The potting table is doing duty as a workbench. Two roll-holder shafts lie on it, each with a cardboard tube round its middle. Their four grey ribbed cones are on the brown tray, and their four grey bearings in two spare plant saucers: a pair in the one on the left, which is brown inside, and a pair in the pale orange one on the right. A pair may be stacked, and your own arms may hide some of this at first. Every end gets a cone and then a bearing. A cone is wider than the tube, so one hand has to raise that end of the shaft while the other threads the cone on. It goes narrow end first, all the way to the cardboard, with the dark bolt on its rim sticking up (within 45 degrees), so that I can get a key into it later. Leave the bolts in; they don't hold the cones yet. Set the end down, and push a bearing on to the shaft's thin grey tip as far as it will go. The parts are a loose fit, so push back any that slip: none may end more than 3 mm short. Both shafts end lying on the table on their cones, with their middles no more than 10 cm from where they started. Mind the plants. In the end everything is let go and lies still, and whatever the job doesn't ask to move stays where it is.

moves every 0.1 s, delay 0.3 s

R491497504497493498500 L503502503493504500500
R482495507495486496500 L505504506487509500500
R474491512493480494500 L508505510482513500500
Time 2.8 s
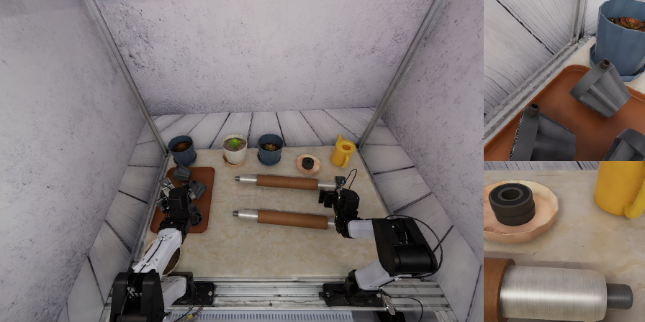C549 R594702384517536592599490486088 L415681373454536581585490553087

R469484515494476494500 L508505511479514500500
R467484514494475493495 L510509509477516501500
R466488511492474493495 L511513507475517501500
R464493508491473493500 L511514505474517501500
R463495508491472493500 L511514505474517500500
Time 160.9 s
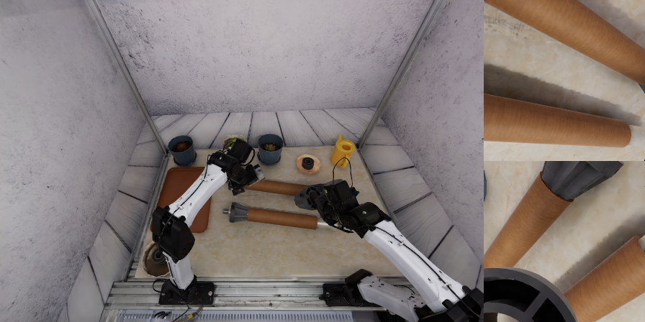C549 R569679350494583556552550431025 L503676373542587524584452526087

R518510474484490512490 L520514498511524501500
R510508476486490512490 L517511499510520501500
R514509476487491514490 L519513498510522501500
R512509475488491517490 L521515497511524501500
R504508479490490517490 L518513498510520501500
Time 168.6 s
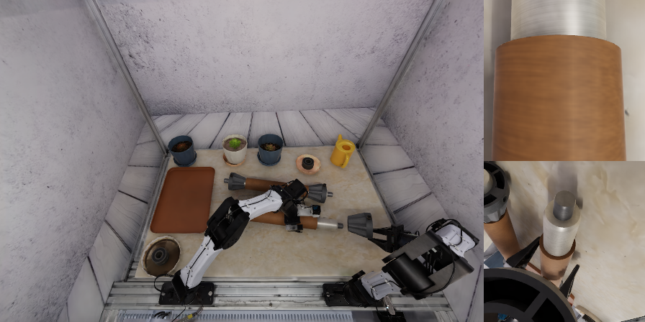C549 R612696326443569545503556417025 L557721350548587489487495401087

L499500501501500500460
L499500501501500500460
hold
hold
hold
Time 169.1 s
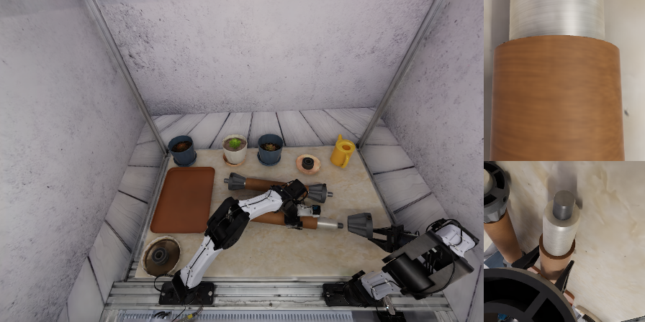C549 R612696326443569545503556417025 L557721350548587490487495401060

hold
R501498501500501499490 L498495501
R501496501499503499490 L498491501
R501496501499503499490 L497486501
R501497501499503499490 L496482501
R501498501 L496477501
L495473500
L495468499
L494464500
L495459501
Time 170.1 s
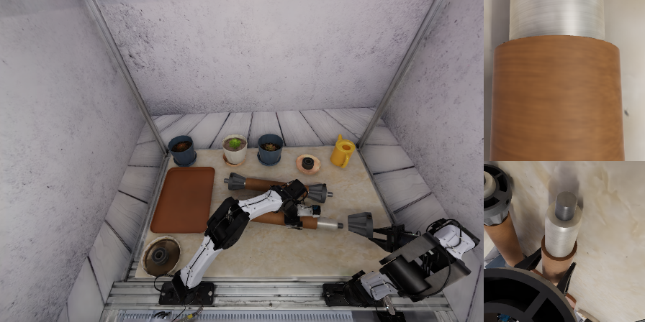C549 R612695325445570546502556417025 L557721350548587490487496401060

L495454501
L497453502
L499453503501500496490
L501453504502499495490
L501455504502499494490
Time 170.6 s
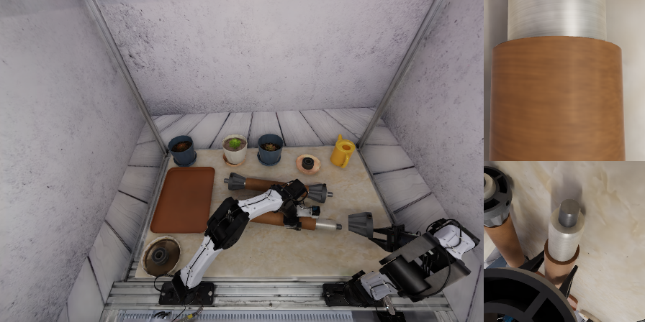C549 R612695325445570546501555417025 L555721349544589488486494401060

L501456504502499493490
L500456505502499492490
L499456505501499491490
L497458505501499489490
L496463504500500489490
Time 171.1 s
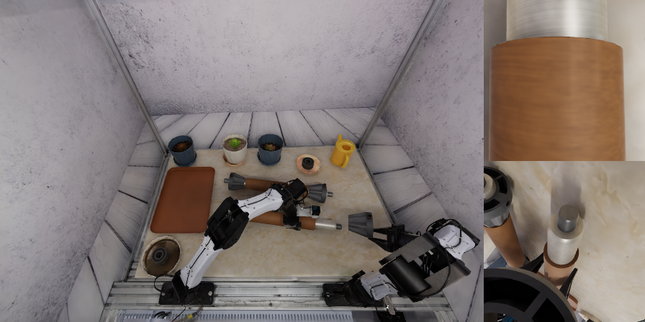C549 R612695325445570546501555417025 L554720349544589488486493401060

L496469503500500489490
L497472503499500488490
L498473502499501488490
L499473502498501487490
L501472503498501486490
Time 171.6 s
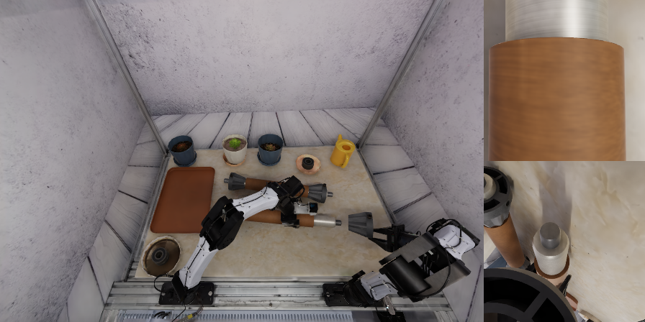C549 R612695325446570546501555417025 L552716350548587489487495401060

L502472503498501486490
L502472503498501486490
L504472502499501487490
L505471502499502488490
L506471502499502489490
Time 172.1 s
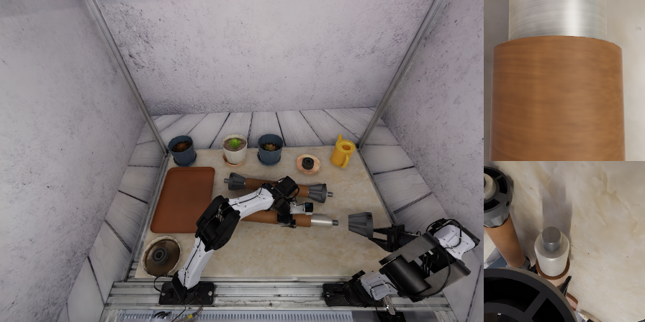C549 R612695325446570546501555417025 L549716350552585489487495401060

L507471502499502490490
L507471502499501490490
L507471502499501490490
L507473501499502490490
L507477500500502492490
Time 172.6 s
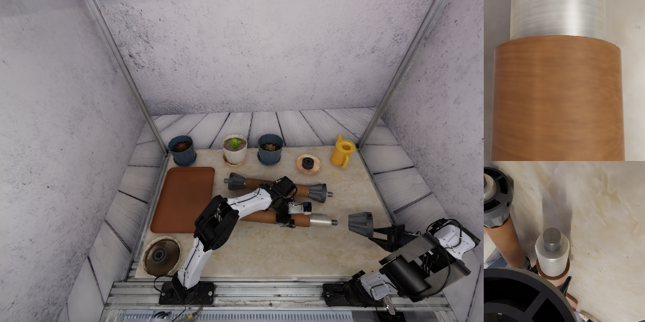C549 R612695326446570546501555417025 L549716351553584489487495401060

L508484498501502494490
L508491497502502496490
L507494497502502497490
L507495498502502497490
L506495499502502497490
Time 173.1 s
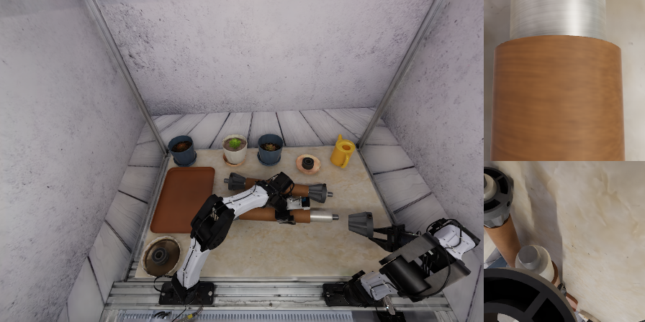C549 R612695326446570546501555417025 L548710352559580488488493401060

L506495499502502498490
L506495499502502498490
L505496499502502498490
L505496500502502498490
L504497500
L503498501
L503498501
L503499502
L502499502
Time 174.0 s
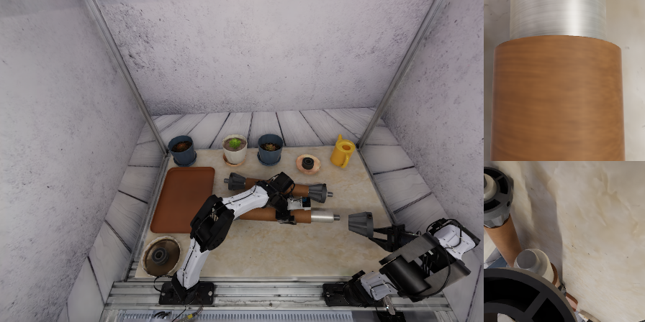C549 R612695326446570546501555417025 L549709351559580488487494401060

L502499502
L502499502
L502499502
L502499502
L502499502
L502499502
L502499502
R502507506501498503490 L502499502
R504514513501496506490 L502499501
R506520518501494508490 L502499501
R507523522501493509490
R507521522502494508490
R506518520503495507490 L499502500
R504515517503496507490 L498503499
R500512513502497507490 L498504499
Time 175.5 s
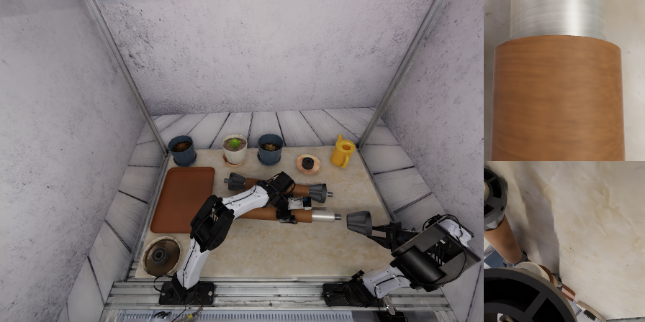C549 R614701330438567541503555416025 L550708352561579488486496401060

R498510511501497506490 L497504499
R496508509500498506490 L497504499
R495507507500498506490 L498504499
R493506506500499506490 L498504499
R490505504500499505490 L498504499
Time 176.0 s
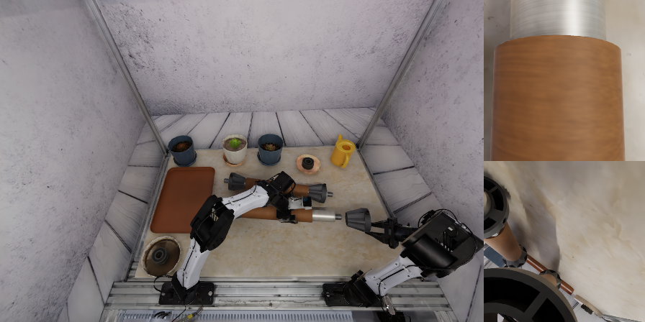C549 R616706336433563539505557418025 L550708352561578489485497401060

R488504503500500505490 L498504499
R489504502499500505490 L498503499
R490504500498501506490 L498503499
R491503498497501506490 L498503499
R491503498497501506490 L498503499
